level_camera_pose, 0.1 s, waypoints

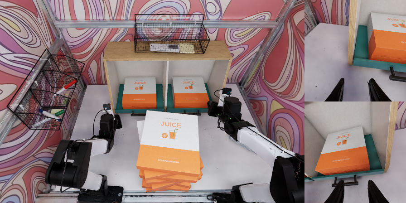R 316 686 541, -8 46 88, 97 23 -3, 36. L -220 774 529, -8 40 91, 99 -7 12, 36. Camera 870, 0 78 63, 100 0 0
R579671385492546588597523497036 L445693382492540591599493512036

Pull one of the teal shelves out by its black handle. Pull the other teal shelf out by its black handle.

R576681385484551584582555482032 L455697382502551586586456525032
